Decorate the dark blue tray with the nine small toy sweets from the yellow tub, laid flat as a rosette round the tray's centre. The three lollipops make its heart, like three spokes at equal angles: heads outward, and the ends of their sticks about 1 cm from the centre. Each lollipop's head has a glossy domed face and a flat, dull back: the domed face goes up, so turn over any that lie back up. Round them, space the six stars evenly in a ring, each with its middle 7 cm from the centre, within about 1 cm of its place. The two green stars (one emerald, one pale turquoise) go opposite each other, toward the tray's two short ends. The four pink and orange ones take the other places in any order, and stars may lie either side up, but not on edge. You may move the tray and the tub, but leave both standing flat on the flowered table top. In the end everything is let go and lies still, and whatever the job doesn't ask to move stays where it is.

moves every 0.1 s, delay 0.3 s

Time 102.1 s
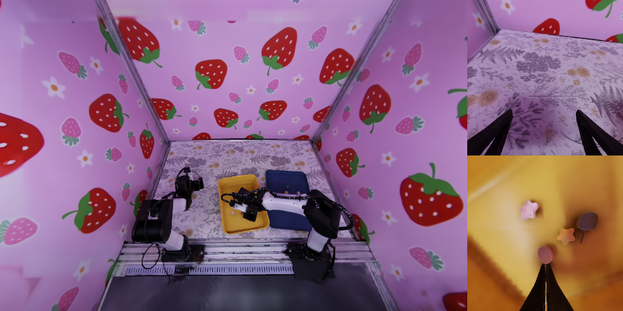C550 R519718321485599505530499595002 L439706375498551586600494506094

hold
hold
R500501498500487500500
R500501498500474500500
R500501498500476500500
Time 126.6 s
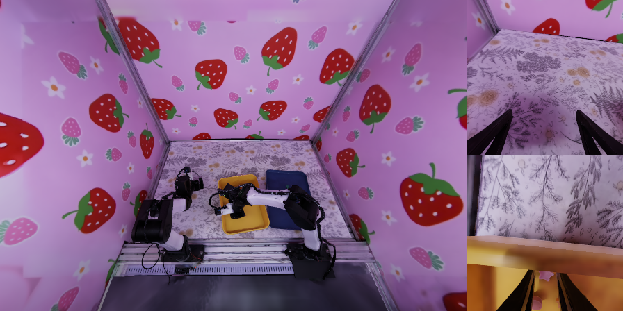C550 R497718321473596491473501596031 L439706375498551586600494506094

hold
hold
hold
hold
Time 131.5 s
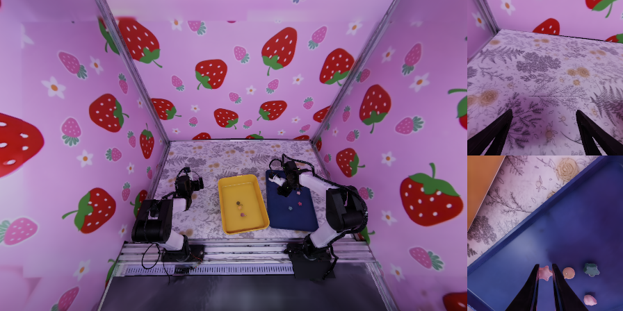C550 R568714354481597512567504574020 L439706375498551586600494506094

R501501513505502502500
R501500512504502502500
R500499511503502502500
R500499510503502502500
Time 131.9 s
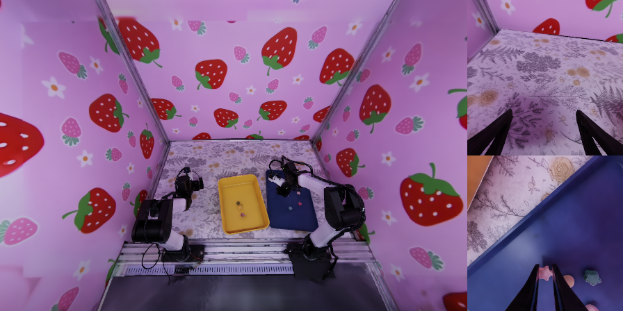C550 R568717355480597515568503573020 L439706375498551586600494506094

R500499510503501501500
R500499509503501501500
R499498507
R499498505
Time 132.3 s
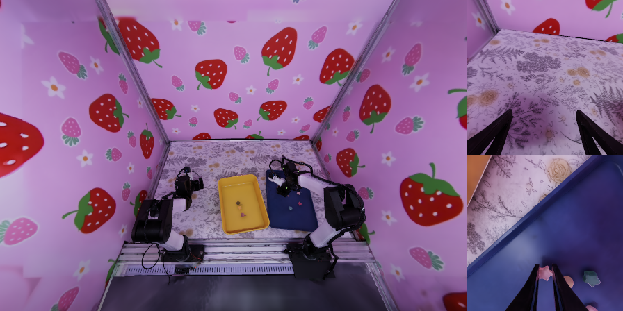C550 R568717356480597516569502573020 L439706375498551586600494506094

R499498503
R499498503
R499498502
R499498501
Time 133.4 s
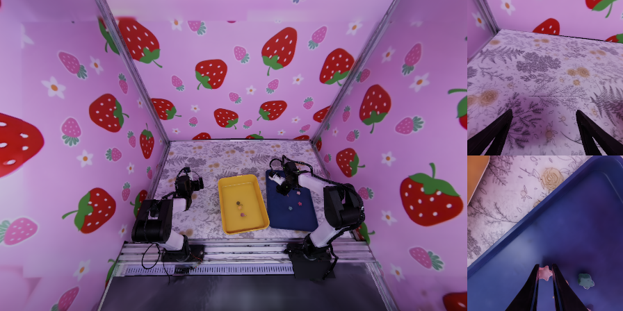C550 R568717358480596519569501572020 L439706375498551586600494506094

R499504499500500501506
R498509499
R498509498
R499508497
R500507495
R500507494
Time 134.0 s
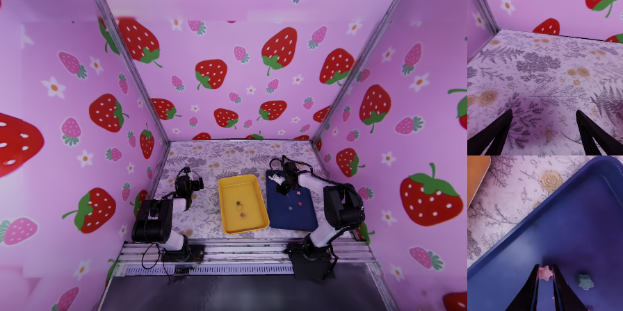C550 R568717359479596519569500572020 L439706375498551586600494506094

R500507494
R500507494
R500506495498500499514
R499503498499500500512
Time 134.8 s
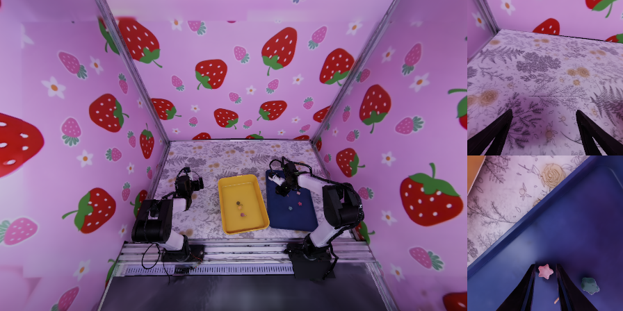C550 R568718358479596519570501572032 L439706375498551586600494506094

R500491500
R500482500
R500459500499502499500
R499436502500505499500
R488422498501509498500
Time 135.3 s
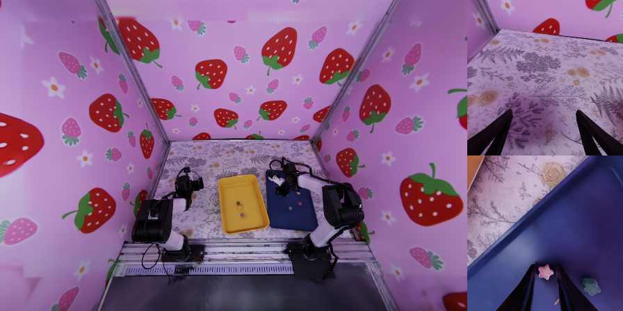C550 R568719358479596518570501572032 L439706375498551586600494506094

R478423487499511497500
R463448469495514496500
R456471460492517495500
R452488456492520494500
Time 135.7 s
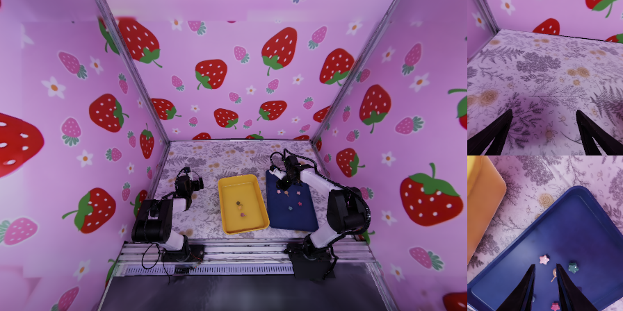C550 R565702361479595522573501569032 L439706375498551586600494506094

R452490462494523494500
R450489469497525494500
R449492474498526495500
R449498474497526495500
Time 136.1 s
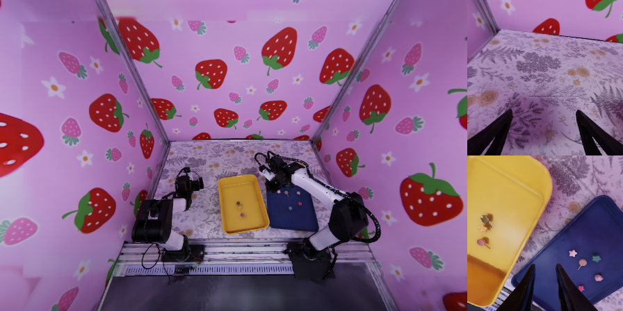C550 R546694349483597516578503562032 L439706375498551586600494506094

R450501473497525495500
R452509477498524495500
R452518479499523495500
R466528488500520496500
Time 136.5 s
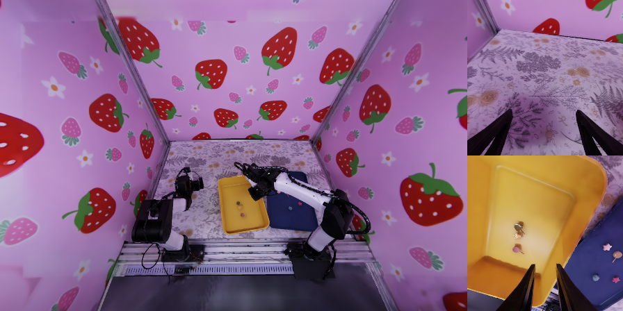C550 R526693338489599513588504548032 L439706375498551586600494506094

R478533496501518496500
R490527505503513498500
R495522510505509499500
R499515510505505499500
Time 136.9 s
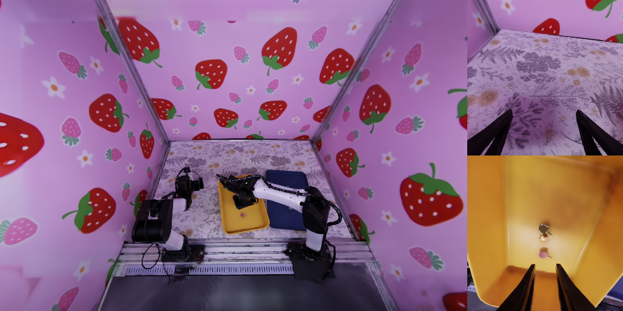C550 R510702329495600508594502533032 L439706375498551586600494506094

R501511510505503499500
R502506509504501498500
R503503508504501498500
R504502507504500497500
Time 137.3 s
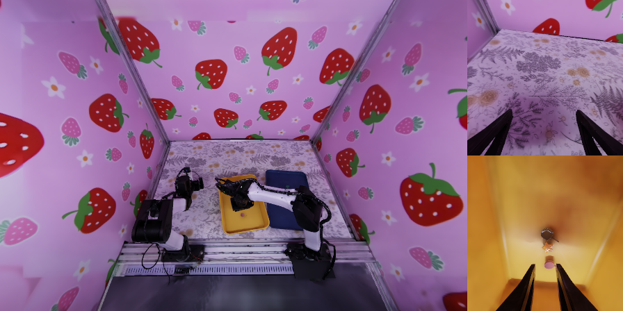C550 R507709329495600508597502525032 L439706375498551586600494506094

R504501506504500497500
R505501505504500497500
R505502506503500497500
R505502505503500497500
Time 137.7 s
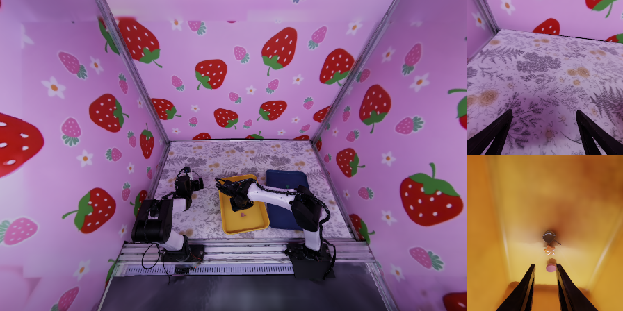C550 R506710330494599509597503524032 L439706375498551586600494506094

R503501503
R502500501
hold
hold
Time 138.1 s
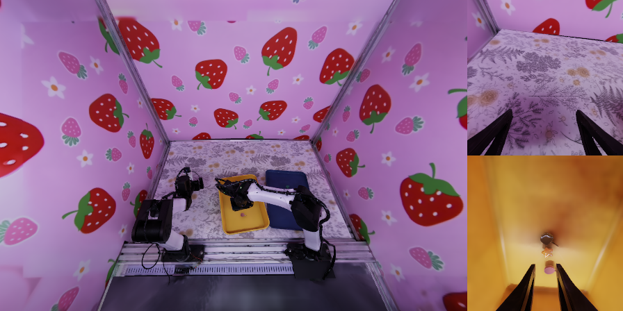C550 R507710331496599511597501524032 L439706375498551586600494506094

hold
hold
R501507499498501500500
R501513500497502499500
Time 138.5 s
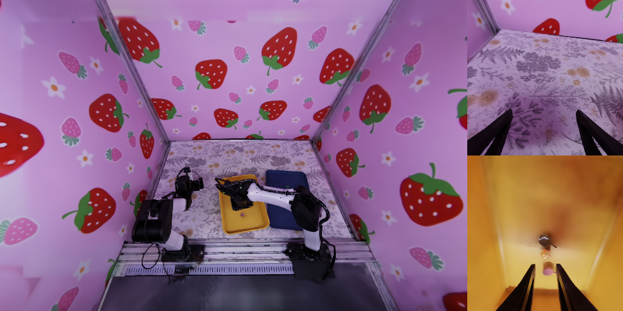C550 R508710331497599513597500524032 L439706375498551586600494506094

R501519500497502499500
R499520501
R498516502
R496512503500501503500
R495508503500501504500
R495507503500501503500
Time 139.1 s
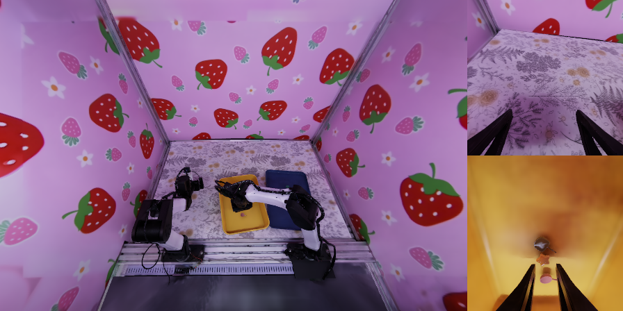C550 R509716331501599511597497524032 L439706375498551586600494506094

R496504502499501503500
R496503502499501503500
R497501501
R497501501
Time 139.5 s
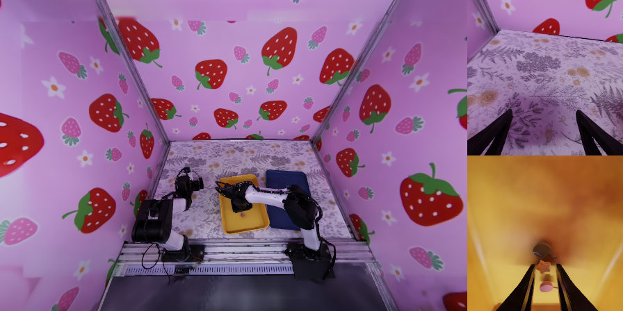C550 R509718331500599511597497523032 L439706375498551586600494506094

R497501501
R497501501
R497501501
R498501501
R498501501
R498501501
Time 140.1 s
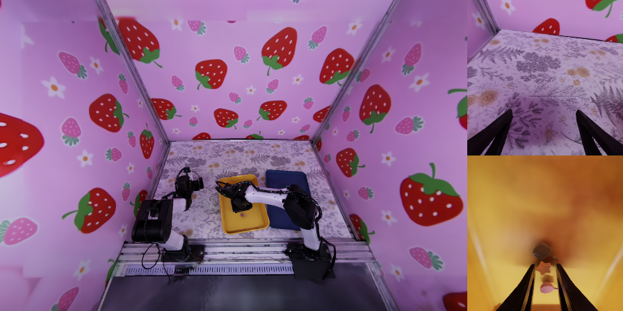C550 R509718331499599510597498523032 L439706375498551586600494506094

R498501500
hold
R498501501
hold
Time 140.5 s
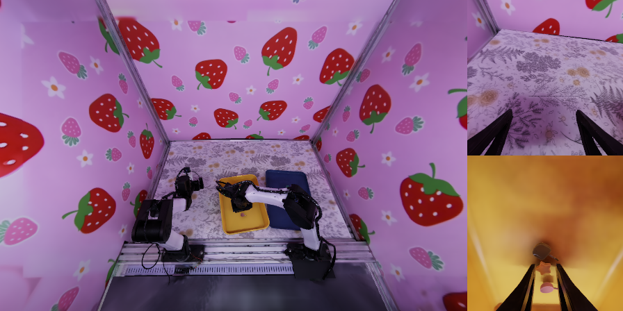C550 R509718331499600509597499523032 L439706375498551586600494506094

R498501501
R498501501
R498501501
R498496501
R497491501
R496490503
R495490504
R494493504
R494496504
R495498502
R496499502
R497499501
R497500501
R498500501
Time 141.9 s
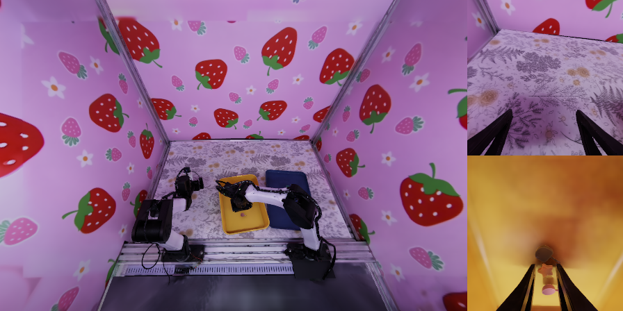C550 R508718332498599510597500522032 L439706375498551586600494506094

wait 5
R498500501
hold
hold
hold
hold
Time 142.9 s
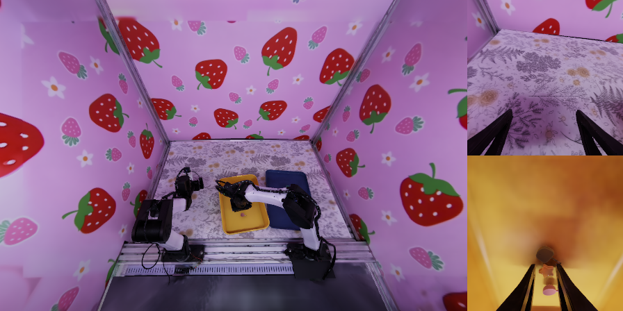C550 R507718332498599510597500522032 L439706375498551586600494506094

R499500500500500500495
R500500500500500500495
R500500499500500500495
R500500499500500500495
hold
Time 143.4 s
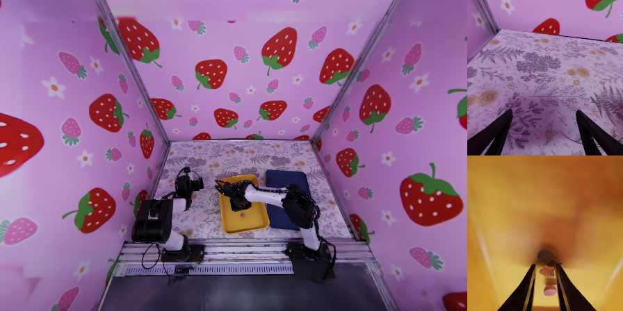C550 R507718333498599510597500522029 L439706375498551586600494506094

hold
hold
hold
hold
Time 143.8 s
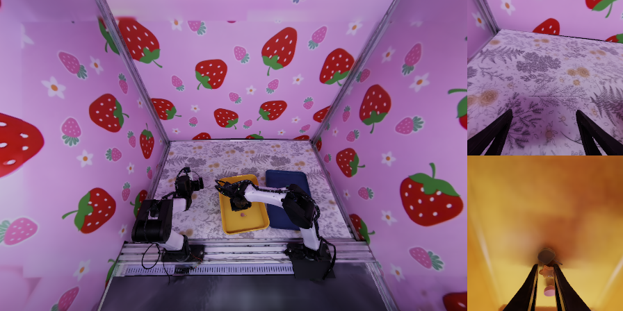C550 R507718333497599510597500522023 L439706375498551586600494506094

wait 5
R501500500500500499495
R501500499500500499495
R501500500500500500495
R501500500500500500495
R501500500500500499495
R501500499500500499495
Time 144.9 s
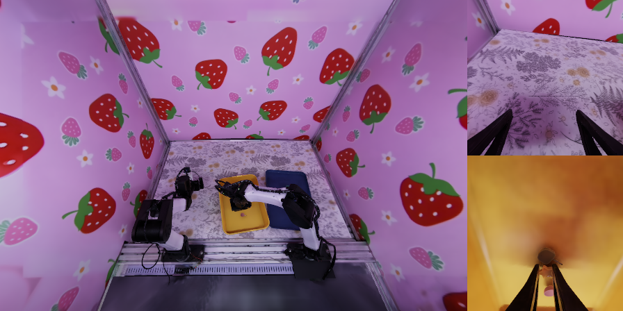C550 R507718333497599511597500522020 L439706375498551586600494506094

R501500500500500500508
hold
hold
hold
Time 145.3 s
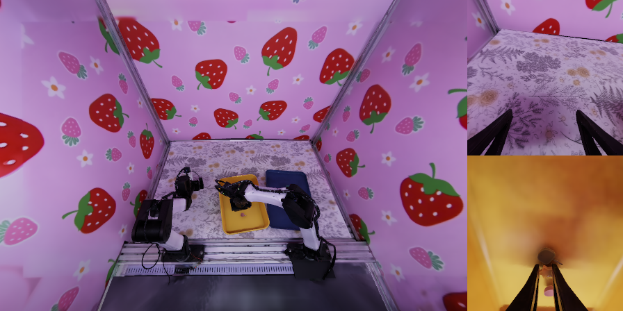C550 R507718333497599511598500522020 L439706375498551586600494506094

R501491499 L508495496497510500495
R501482499 L515489492494520501495
R501459500 L531478485491532502495
R501436500 L542468481489539504495
R510421504 L554471473486547506495
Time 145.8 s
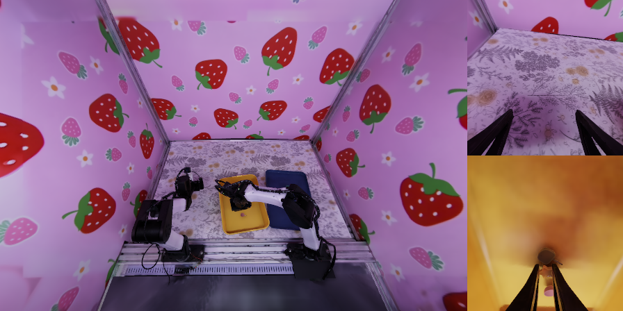C550 R507718333498599510598500522020 L440706374501552585600494502091

R525417504 L559480464481551509495
R551434504 L562493456478554512495
R567452507 L565498449478557514495
R575472507 L564505446479558516495
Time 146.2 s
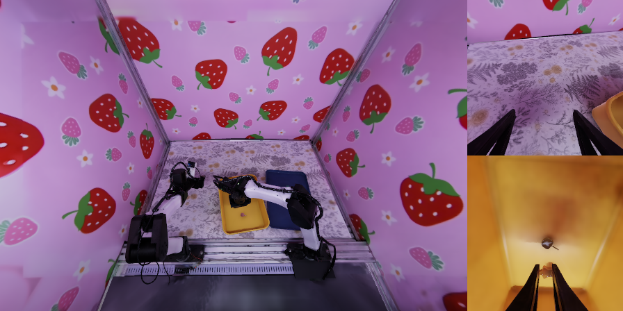C550 R507706333498599510598500522020 L449693373526557578595498470084

R576485505499497499500 L561510444479558518495
R572489506500496500500 L558512443482557520495
R568489508501495501500 L554511444485555521495
R566489510502495503500 L551510445489552521495
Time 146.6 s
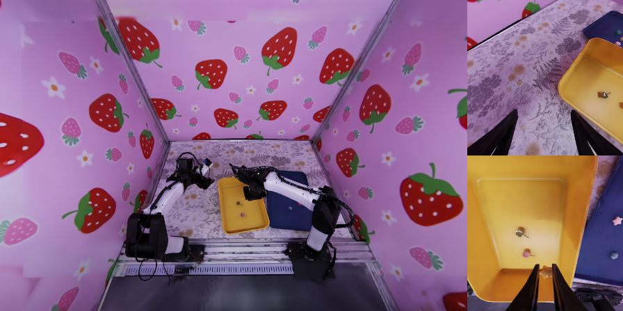C550 R527693337499599510598499517020 L468687365550572548566503425077

R565491511503494503500 L546510449492549522495
R555509509504493503500 L542509452495545522495
R544525508504492503500 L540508455497541522495
R523538507504492503500 L531507462497532518495
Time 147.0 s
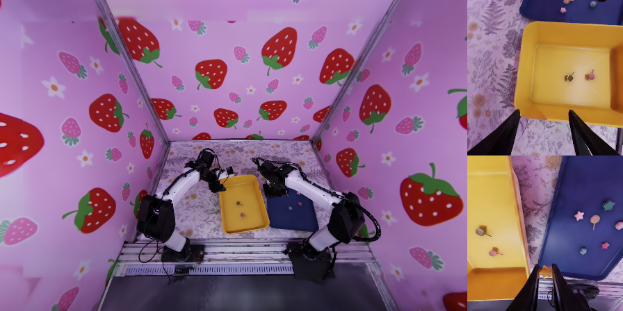C550 R552693340501600507599498514020 L489688353551585511515504401071

R506540510506492504500 L522507469497524515495
R495532514508493505500 L509506477497513511495
R492528515508495505500 L501505484496506508495
R492520516507497504500 L497504488496503506495
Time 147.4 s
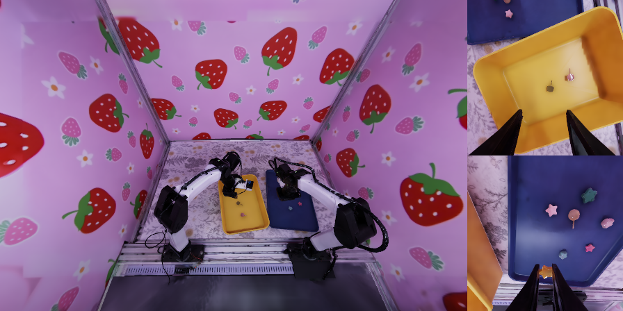C550 R568704338502600504599497515020 L507689342537593494473504404064

R493515514506498504500 L496502491496502504495
R494509513506498503500 L496502492496501504495
R495506510505498503500 L496502492496501504495
R496501508504498503500 L496502493496501503495
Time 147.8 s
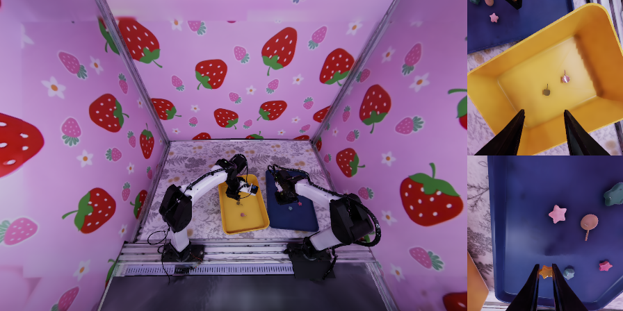C550 R568715339501600506598498518020 L509690339531595492466503406057

R496498507503498502500 L496502493496501503495
R497497506503498502500 L497502493496501503495
R497497505502498502500 L498502495497501502495
R498497504502498502500 L499501496498501501495
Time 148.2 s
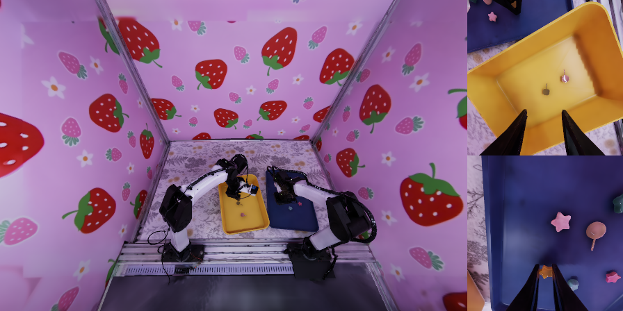C550 R567718341500600508598499519020 L509690339530595492466502406050

R498497504502498502500 L499500498499501500495
R498497504 L500500499500500500495
R499497503 L501500500500500499495
R499497502 L501500500500500499495
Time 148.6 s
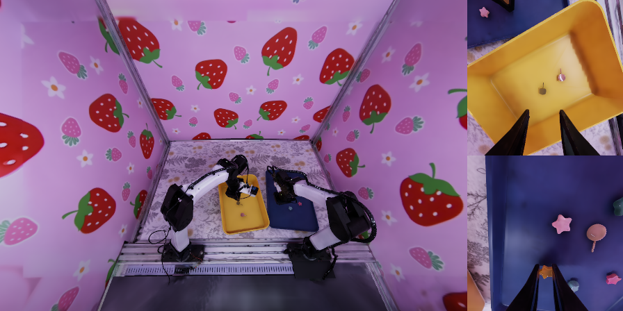C550 R567718341499600509598499519020 L508691337528595489465499406044

R499497501 L501500500500500499495
R499497501 L501500500500500499495
R500497501
R500498501
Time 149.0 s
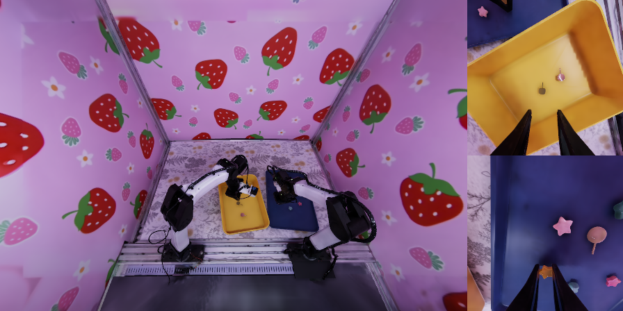C550 R566718341498600510598500520020 L508691337528595488465499406037

R500498501
hold
hold
hold
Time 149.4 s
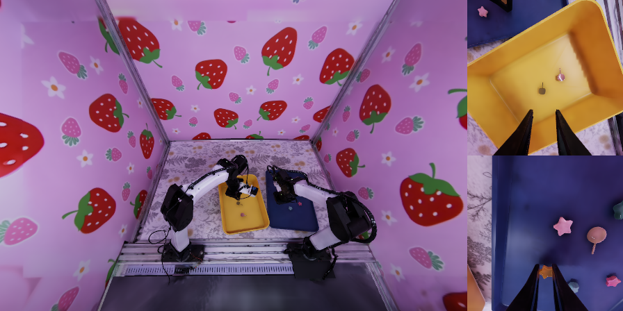C550 R566717342498599510598500520020 L508691337528595488465499406034

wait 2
R499504500500501500506 L498506501500500501500
R499508500 L497512502501500502500
R499508500 L495522504501500503500
R499507499 L494531506502501504500
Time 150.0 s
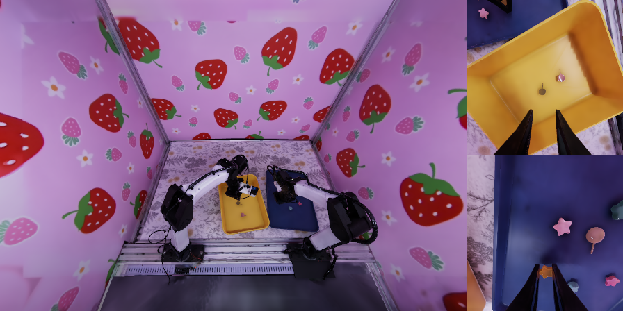C550 R566717342497599511598500520020 L508691337528595488465499406034

R499506499 L493537509502501504500
R500506498 L493542511503501505500
R500506497 L494537512504500505500
R500506497 L495530513505500504500
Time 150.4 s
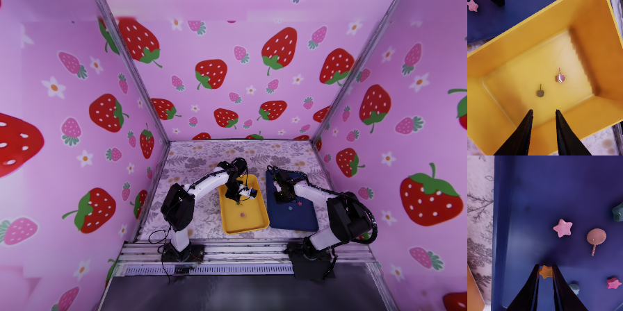C550 R566718342497599512598501520020 L507696336527595487464497407034

R500505497498500499514 L496521512505499503500
R500504497498500499512 L497515511504499503500
R500503498499500499508 L496511509503499503500
L496508507502499503500
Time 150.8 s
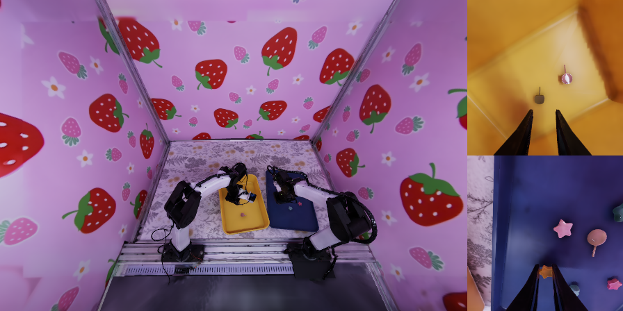C550 R566718342497599511598501520022 L506707337524596487463497407034

R500494500 L495507505501499503500
R500486500 L494506504501499504500
R501468500501501505495 L494506504501499504500
R501449502503502510495 L494506504501499504500
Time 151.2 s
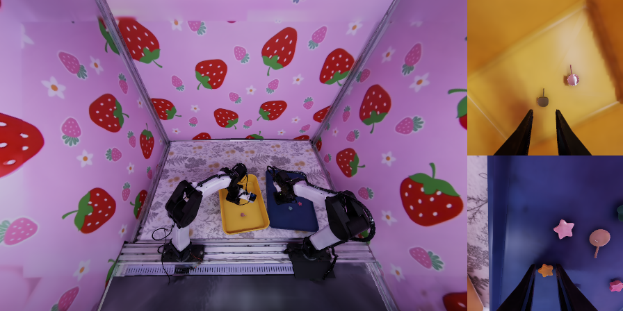C550 R566719342497599511598500520031 L507708338525596490463500407034

R505435506507506524492 L494505503501499503500
R510431506508508536492 L496503502
R516437502507509544492 L497501502
R514441501506507549494
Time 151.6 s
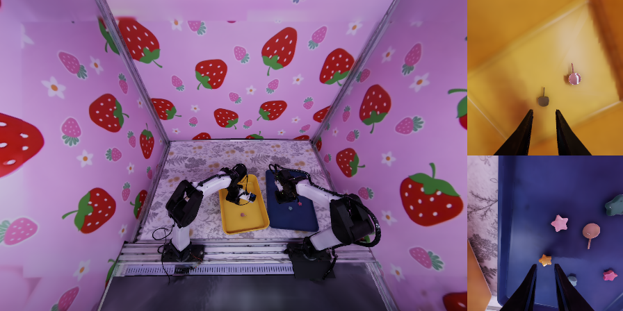C550 R567712342493599512598505517026 L506709339523597490463499407034

R505450501506505549500
R497455502508504547500
R488466500507499534500
R484475500506496522500
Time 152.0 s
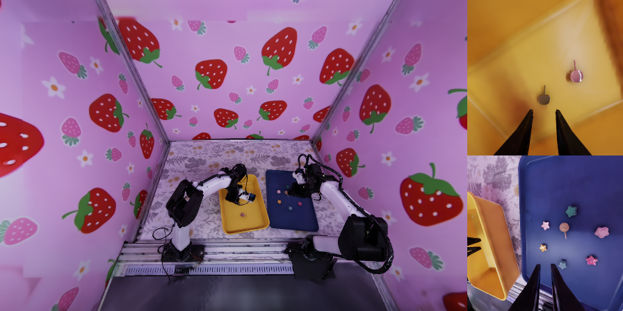C550 R578695345460588523591542498016 L505710339522597491463499407034

R486482499505495512500
R490485500505495507500
R493488500504496505500
R494489500504497504500
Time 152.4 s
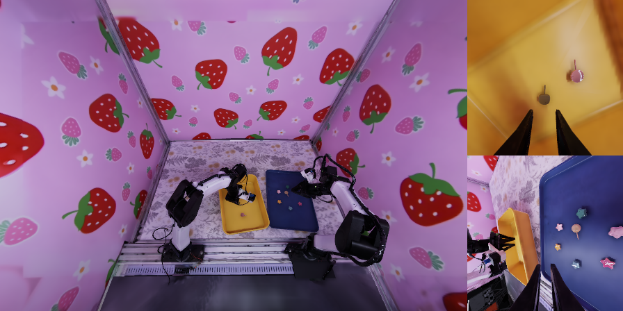C550 R578689346437572529574567495016 L505710340522597491463500407034

R496491501503498502500
R498493502503499501500
R500495502
R500497501
